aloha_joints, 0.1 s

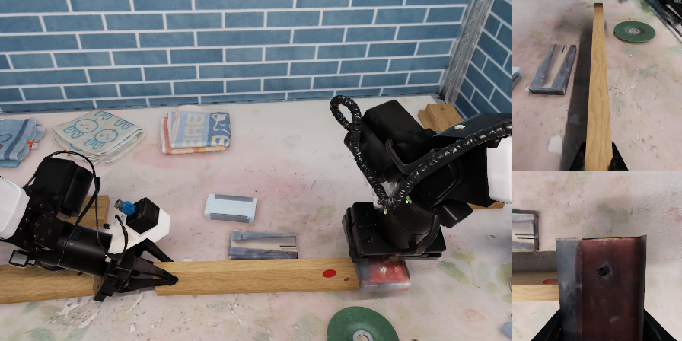R joints 33 74 48 -47 11 29, 239 -186 98, 34 1 -94, 4 -100 0, 62. L joints -13 98 32 1 59 62, 241 101 44, 2 -88 -48, -100 -2 0, 18. Camera -124 1 561, 75 -4 -66, -3 -100 3
[-0.229, 1.719, 0.564, 0.017, 1.022, 1.075, 0.19, 0.579, 1.292, 0.835, -0.813, 0.188, 0.511, 0.66]

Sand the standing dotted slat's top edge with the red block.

[-0.229, 1.719, 0.564, 0.017, 1.022, 1.075, 0.00, 0.505, 1.269, 0.820, -0.800, 0.166, 0.433, 0.24]
